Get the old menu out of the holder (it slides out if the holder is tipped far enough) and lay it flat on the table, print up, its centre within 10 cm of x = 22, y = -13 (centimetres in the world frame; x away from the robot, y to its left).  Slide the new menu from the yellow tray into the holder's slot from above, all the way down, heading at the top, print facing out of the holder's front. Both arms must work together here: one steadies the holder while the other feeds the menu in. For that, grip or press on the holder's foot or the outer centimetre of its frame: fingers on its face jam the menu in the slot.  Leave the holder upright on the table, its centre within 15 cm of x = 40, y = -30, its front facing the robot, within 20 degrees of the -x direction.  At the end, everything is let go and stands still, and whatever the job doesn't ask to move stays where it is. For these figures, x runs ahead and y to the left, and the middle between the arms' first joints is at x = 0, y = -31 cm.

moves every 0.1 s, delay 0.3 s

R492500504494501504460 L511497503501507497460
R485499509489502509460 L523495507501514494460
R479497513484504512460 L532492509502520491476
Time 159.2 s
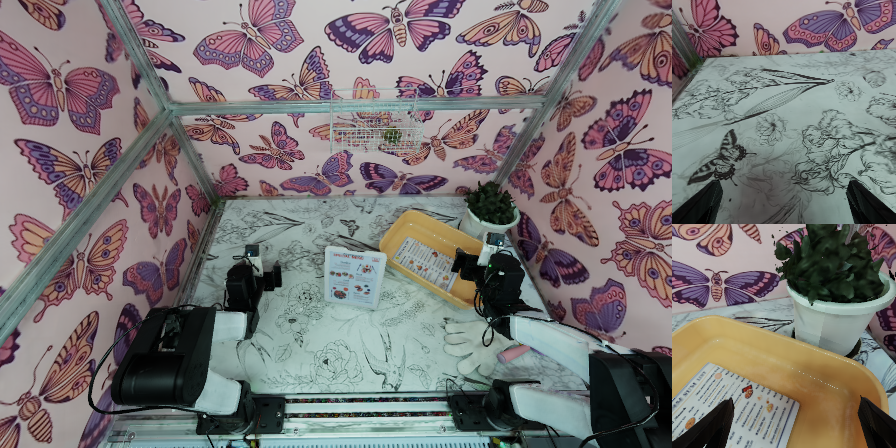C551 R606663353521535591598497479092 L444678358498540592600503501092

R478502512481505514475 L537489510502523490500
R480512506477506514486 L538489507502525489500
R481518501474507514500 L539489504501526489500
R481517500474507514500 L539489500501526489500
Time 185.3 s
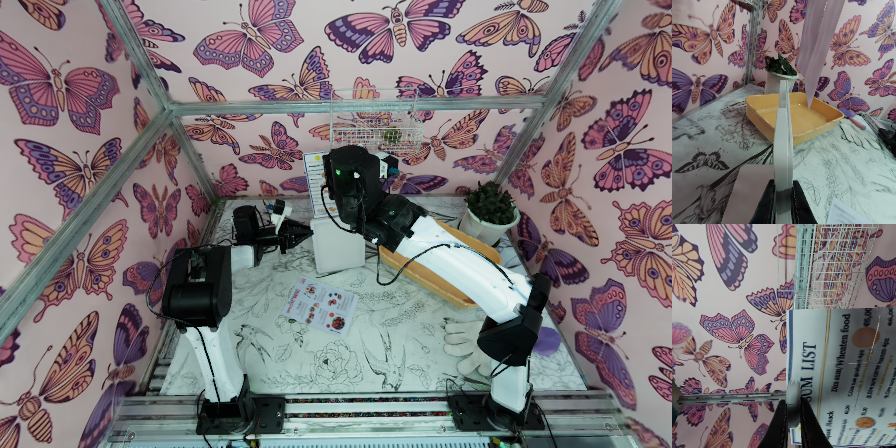C551 R501588371484509598508599492008 L486653369599502517517474405013

L500504499
L501504499
L500504499
L500504499
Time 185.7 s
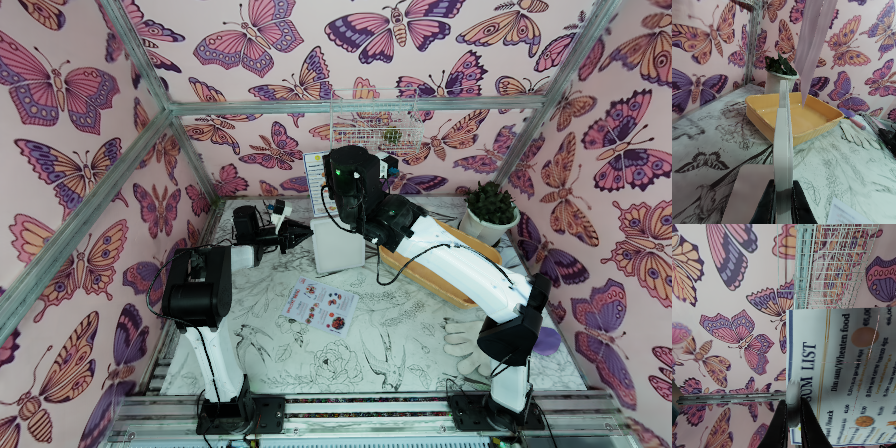C551 R501588371484509598508599492008 L486653369599502517517474405013

L500504499
L500504499
L500504499
L500504499
L500504499
L500504500
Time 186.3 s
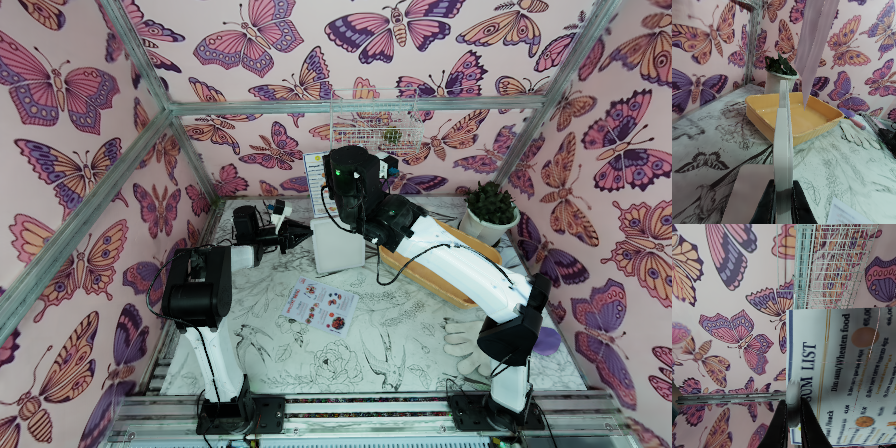C551 R501588371484509598508599492008 L486653369599502517517474405013

L500504500
L500504500
L500504500
L500504499
L500504499
L500504500
L500504500
L500504500
L500504499
L500504500
R500502501 L500504500
R500504501 L500504500
R500505502 L500504500
R500503502 L500504500
R500498501502499502492 L501504499
R501497502503499503492 L500504500
R503494501503500503492 L500504500
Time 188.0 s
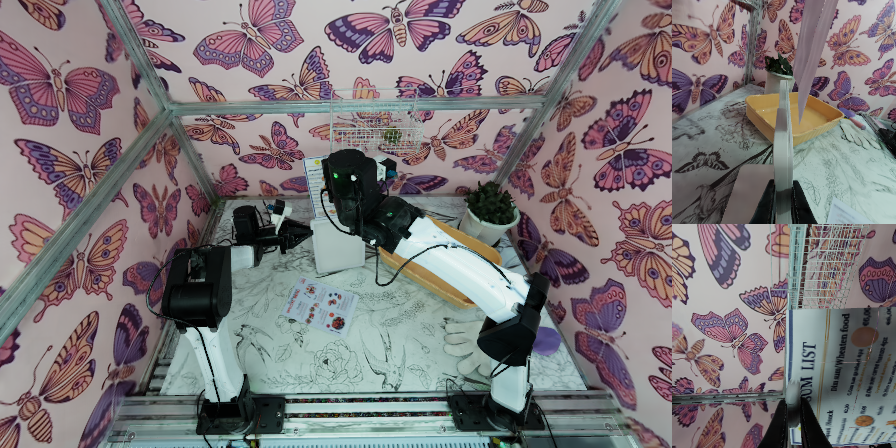C551 R500591371484511598510599490008 L486653369599502517517474405013

R504488501503500504492 L500504500
R506482500504500504492 L500504500
R506482499504500504492 L500504500
R506482499503501504492 L500504500
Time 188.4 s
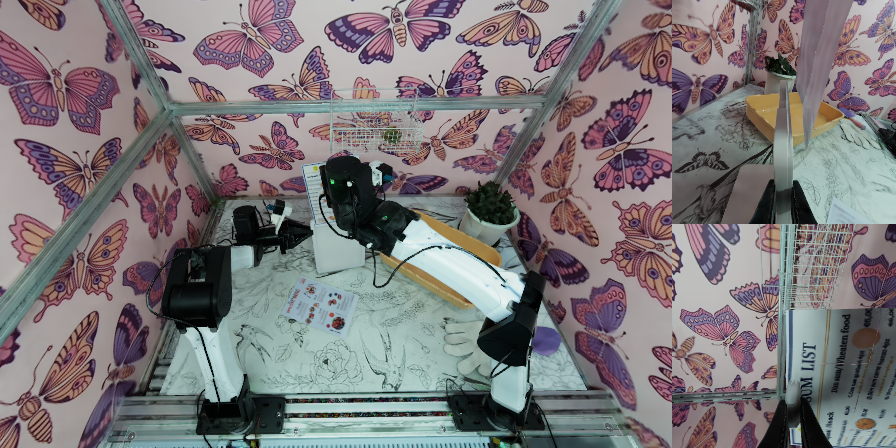C551 R499596372483513598512599489008 L486653369599502517517474405013

R506483499503501503492 L500504500
R506484499503501503492 L500504500
R506485499503501503492 L500504500
R505486498503500503492 L500504500
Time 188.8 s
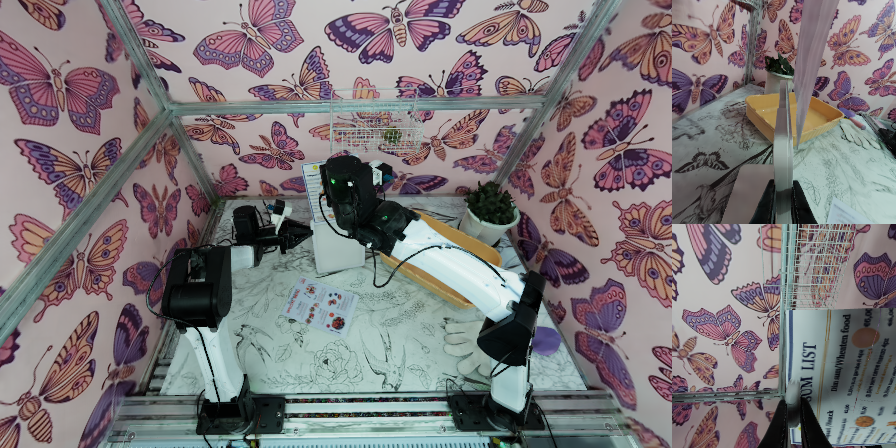C551 R499595372483512598511599490008 L486653369599502517517474405013

R503490499 L500504500
R501497500 L500504500
R499503501 L500504500
R498505501 L500504500
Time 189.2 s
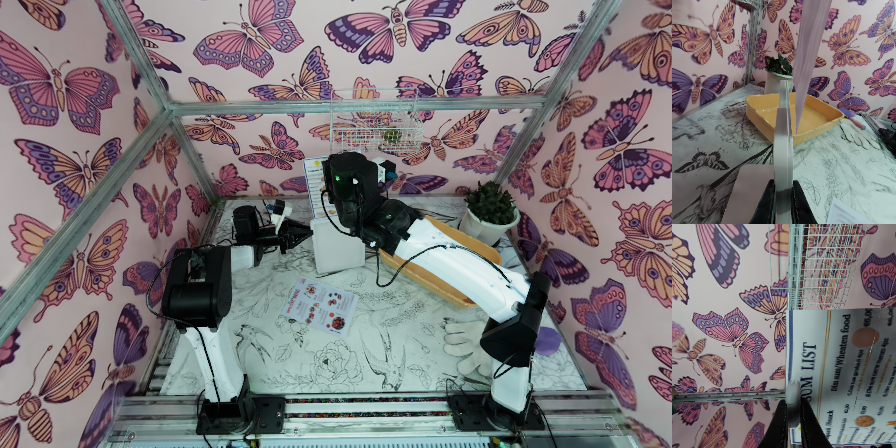C551 R501591372483509598508599492008 L486653369599502517517474405013

R498505501 L500504500
R498505501 L500504500
R498505501 L500504500
R498505501 L500504500
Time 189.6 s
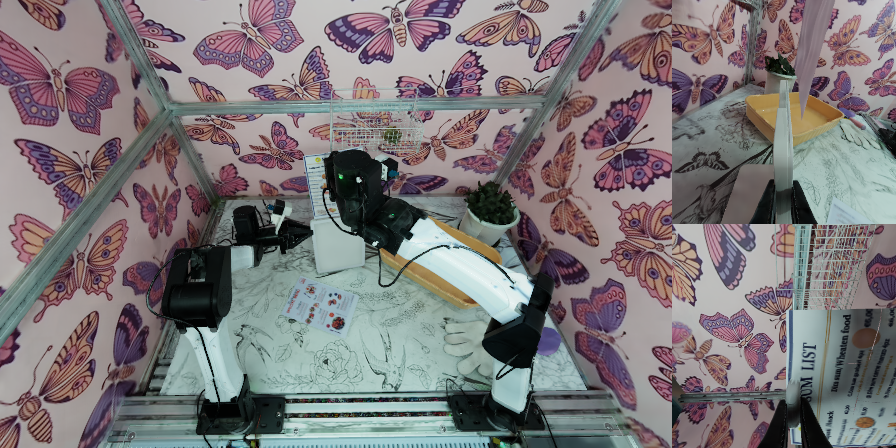C551 R501590372483508598507600494008 L486653369599502517517474405013

R498505501 L500504500
R498505501 L500504500
R498505501 L500504500
R499505501 L500504500
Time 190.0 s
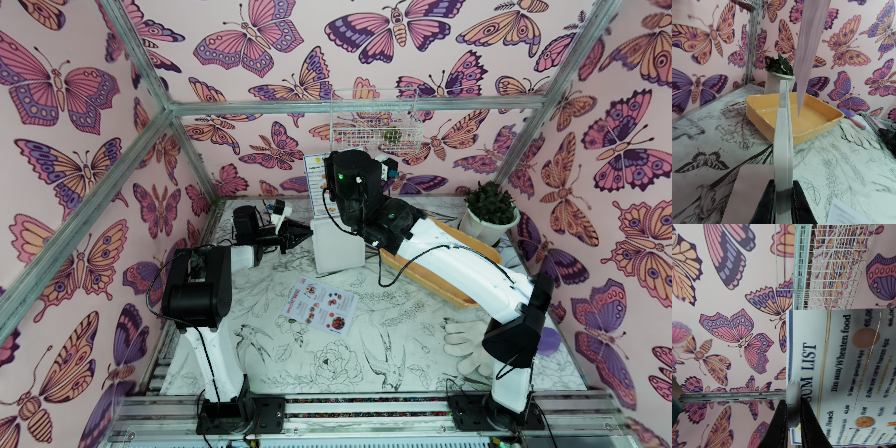C551 R501590372483508598507600494008 L486653369599502517517474405013

R499505501 L500504500
R499505501 L500504500
R499504501 L500504500
R499505501 L500504500
R499505501 L500504500
R499505501 L500504500
R499503501 L500504500
R499502501 L500504500
R499502500 L500504500
R499502500 L500504500
R499502500 L500504500
R499502500 L500504500
R499502500 L500504500
L500504500
L500504500
L500504500
L500504500
L500504500
L500504500
L500504500
L500504500
R499501500 L500504500
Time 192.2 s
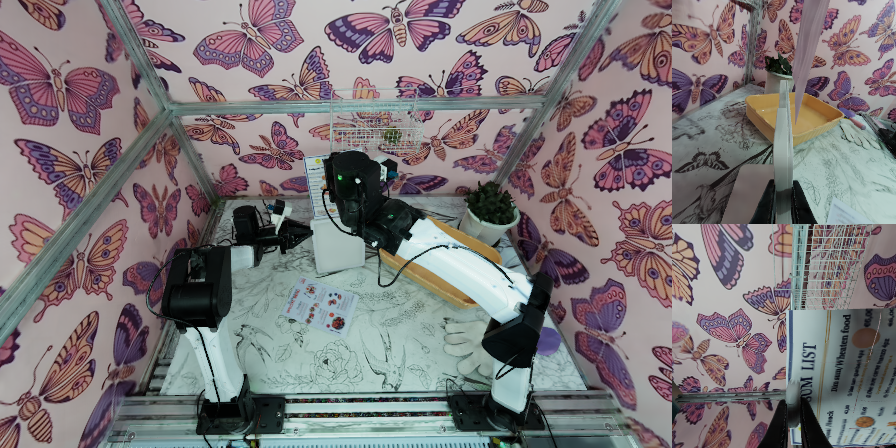C551 R501591372483508598508599493008 L486653369599502517517474405013

R499501501500499500492 L500504500
R499502501500498499492 L500504500
R499501501501497500492 L500504500
R500501501 L500504500
R502498500 L500504500
R503493498503499502492 L500504500
R504490497503500503493 L500504500
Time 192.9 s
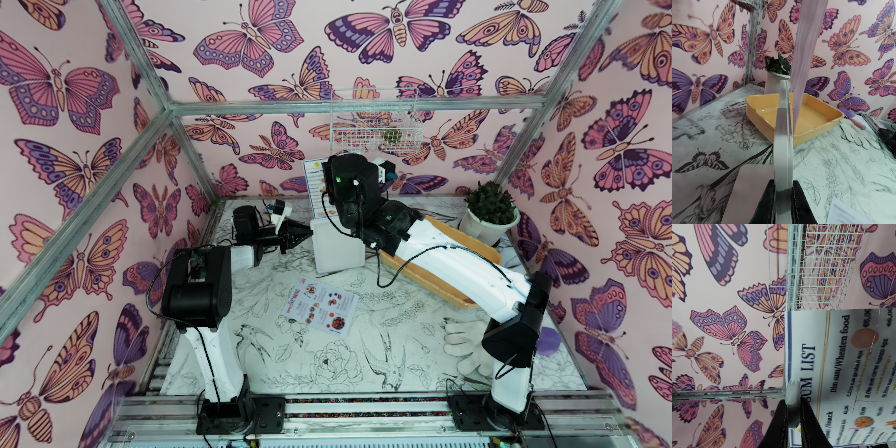C551 R500594372481510598510599492008 L486653369599502517517474405013

R506487496504500504492 L500504500
R507485496504500505492 L500504500
R507485495504500505492 L500504500
R509481494505500506493 L500504500
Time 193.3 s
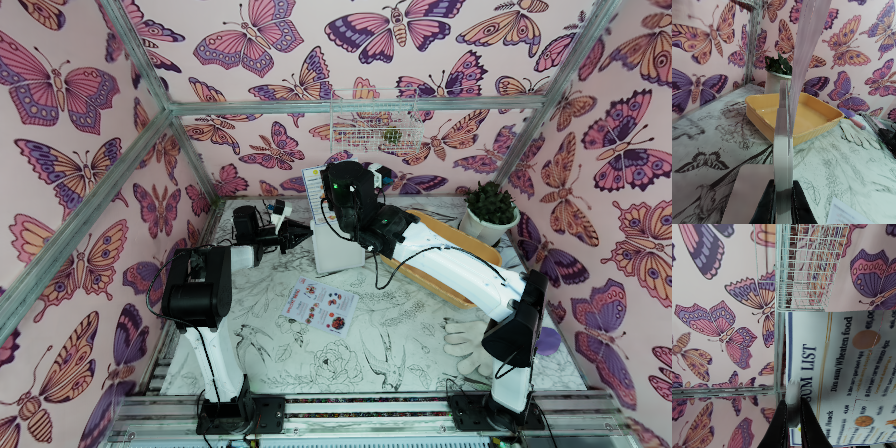C551 R499599372480512597513599490008 L486653369599502517517474405013

R511478494505501507493 L500504500
R512476493505501508492 L500504500
R512473494505501509492 L500504500
R513474494505501509492 L500504500
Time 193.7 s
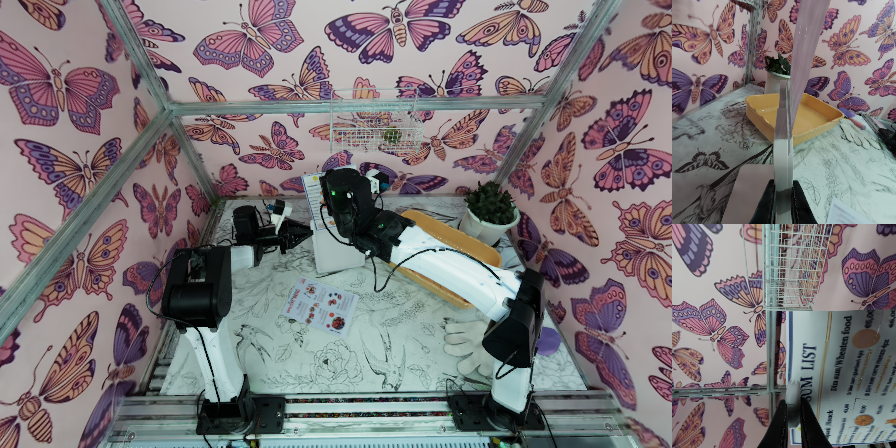C551 R498604373480514597515598489008 L486653369599502517517474405013

R513475495505501510493 L500504500
R513476495505501510492 L500504500
R512474496505501510492 L500504500
R511471496505500509493 L500504500
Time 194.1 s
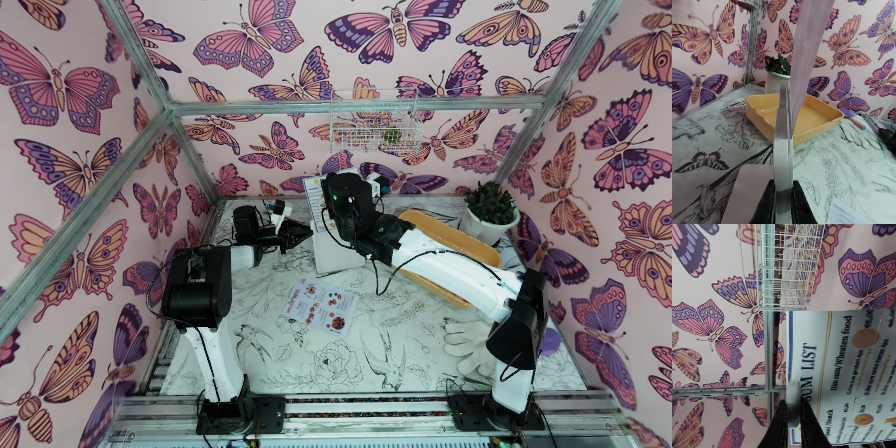C551 R499606372480514597514598489008 L486653369599502517517474405013

R510469495505500508492 L500504500
R510469495505501508493 L500504500
R510470495505501508493 L500504500
R509471495504501507493 L500504500
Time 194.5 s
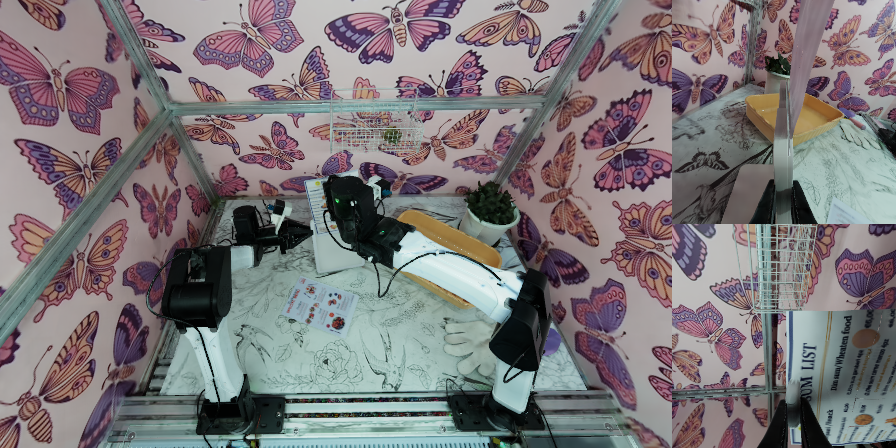C551 R500608372480513597512599489008 L486653369599502517517474405013

R509474496504501506493 L500504500
R506482498503501505493 L500504500
R503492500501501503493 L500504500
L500504500
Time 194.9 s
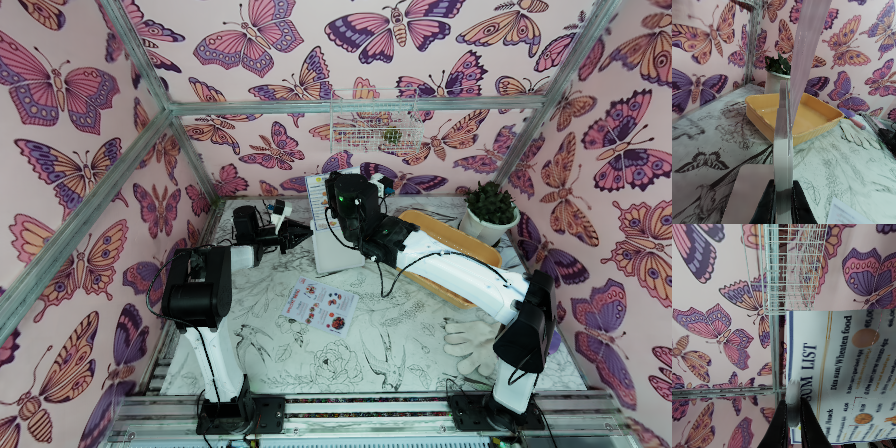C551 R501603371479510597509599491008 L486653369599502517517474405013

R499502501 L500504500
R499502501 L500504500
R500502501 L500504500
R499503501 L501504500
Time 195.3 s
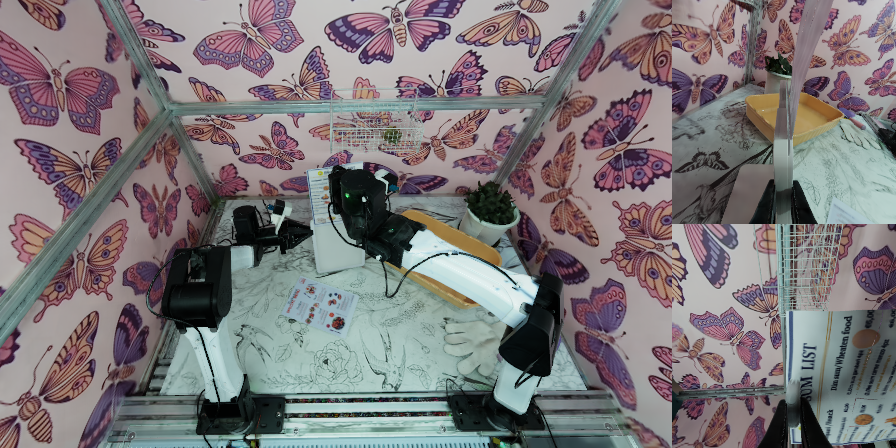C551 R502599371479507598504600493008 L486653369599502517517474405013

R499504501 L500504500
R499504501 L500504500
R498505501 L500504500
R498505501 L500504500
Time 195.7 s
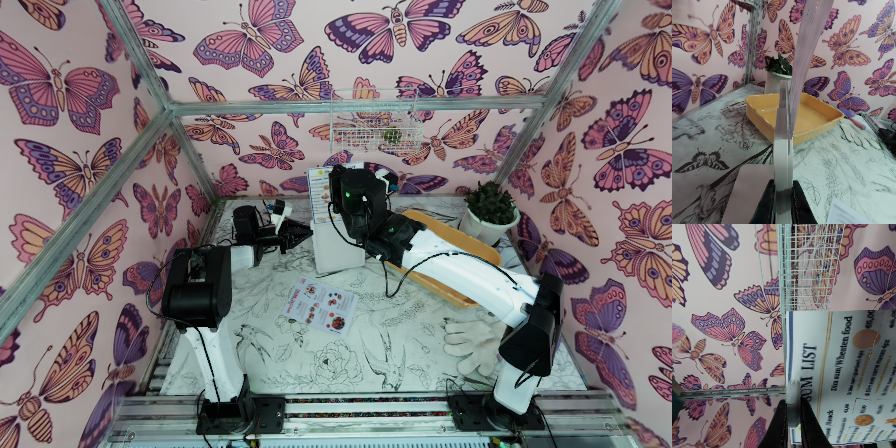C551 R502599371480507598504600494008 L486653369599502517517474405013

R498504501 L500504500
R498504501 L500504500
R498504501 L500504500
R498504501 L500504500
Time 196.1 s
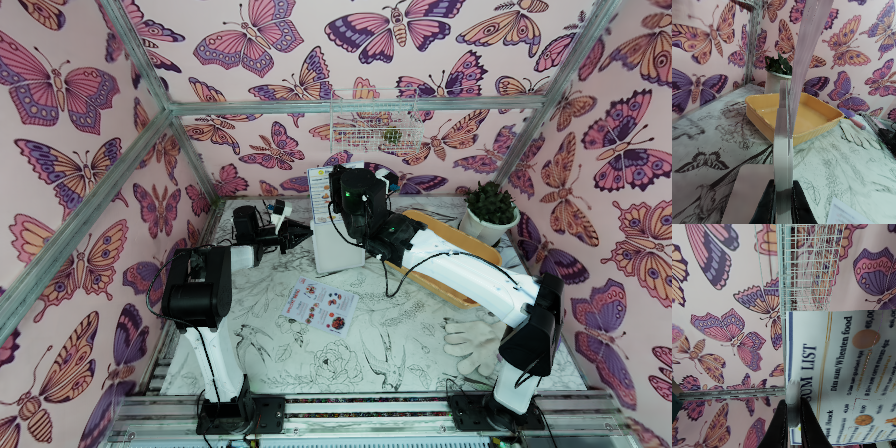C551 R502599371480508598504600493008 L486653369599502517517474405013

R499503501 L500504500
L500504500
L500504500
L500504500
L500504500
R501508505501501501493 L500504500
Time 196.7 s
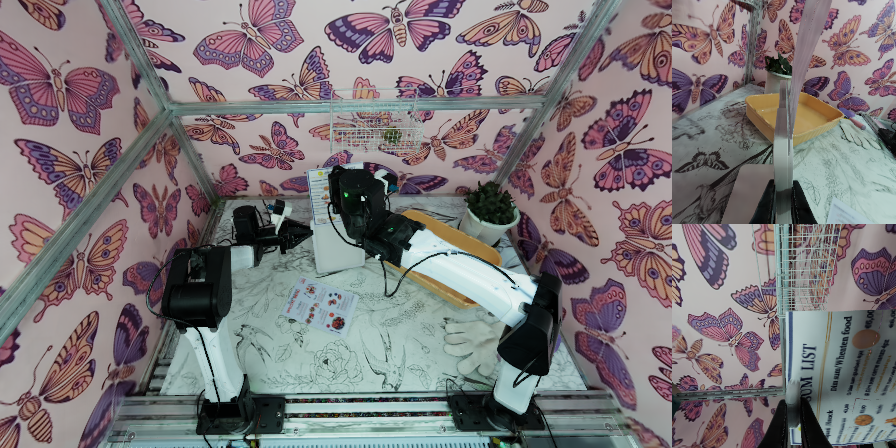C551 R502600371480508598505600493008 L486653369599502517517474405013

R503516509501503502493 L500504500
R503524512502504503493 L500504500
R503531513501504503493 L500504500
R501531510501503503493 L500504500
R501528507501502503493 L500504500
R501525505502501503493 L500504500
R501525504502501503493 L500504500
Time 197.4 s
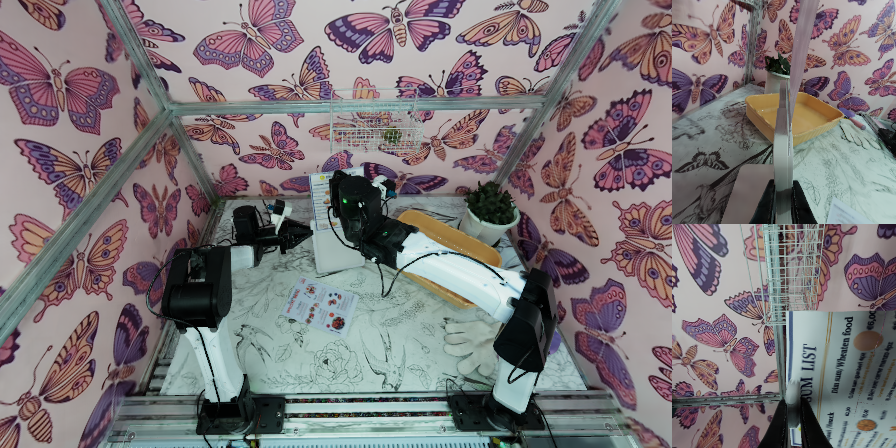C551 R503607374483508598504600493008 L486653369599502517517474405013

R501527502 L500504500
R501528500 L500504500
R501528498 L500504500
R501527496 L500504500
